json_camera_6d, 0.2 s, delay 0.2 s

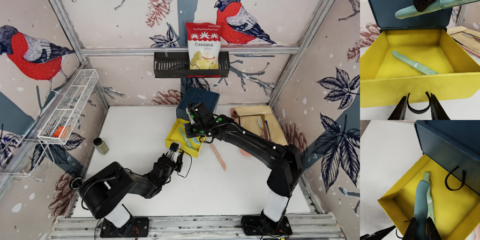R 44 48 837, -37 10 93, 91 -16 38, 17. L -3 161 867, 44 -48 76, 89 35 -30, 29. Camera 884, 0 -64 -77
{"right": {"position": [0.044, 0.048, 0.837], "rotation": [-0.182, -0.983, 0.033, 0.913, -0.156, 0.377], "gripper": 0.017}, "left": {"position": [-0.003, 0.161, 0.867], "rotation": [0.122, -0.804, -0.583, 0.888, 0.351, -0.298], "gripper": 0.029}}

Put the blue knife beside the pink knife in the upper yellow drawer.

{"right": {"position": [0.036, 0.068, 0.907], "rotation": [-0.282, -0.959, -0.023, 0.902, -0.273, 0.334], "gripper": 0.000}, "left": {"position": [-0.003, 0.161, 0.866], "rotation": [0.121, -0.803, -0.584, 0.888, 0.351, -0.299], "gripper": 0.012}}
